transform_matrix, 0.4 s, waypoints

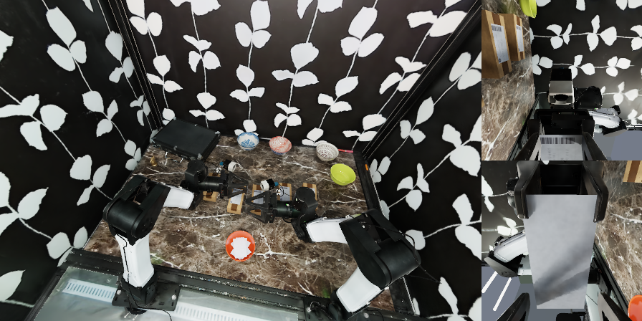R 260 -3 171, -1 100 -1, -3 -1 -100, 60. L 339 16 171, 1 -100 -1, 2 -1 100, 40. Camera -61 19 797, 64 2 -77, 7 -100 3
right matrix: 1.000 -0.026 -0.006 0.260 0.005 -0.009 1.000 -0.003 -0.026 -1.000 -0.009 0.171; gripper: 0.060
left matrix: 1.000 0.024 0.006 0.339 0.006 -0.006 -1.000 0.016 -0.024 1.000 -0.006 0.171; gripper: 0.040

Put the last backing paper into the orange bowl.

right matrix: 1.000 -0.026 -0.005 0.260 0.005 -0.009 1.000 -0.004 -0.026 -1.000 -0.009 0.174; gripper: 0.027
left matrix: 1.000 0.020 0.007 0.339 0.007 -0.005 -1.000 0.017 -0.020 1.000 -0.005 0.171; gripper: 0.028
